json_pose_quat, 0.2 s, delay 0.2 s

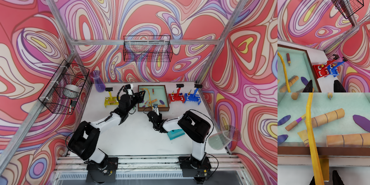R 368 -68 28, 86 -1 -52, -1 -100 1, 19. L 398 33 260, 78 -62 -6, -40 -58 71, 27. Camera -122 58 885, 64 0 -77, -1 -100 -1
{"right": {"position": [0.368, -0.068, 0.028], "rotation": [0.007, 0.870, 0.001, 0.492], "gripper": 0.019}, "left": {"position": [0.398, 0.033, 0.260], "rotation": [0.458, 0.727, 0.048, 0.510], "gripper": 0.027}}

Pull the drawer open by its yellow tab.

{"right": {"position": [0.373, -0.065, 0.036], "rotation": [0.004, 0.864, -0.004, 0.503], "gripper": 0.003}}
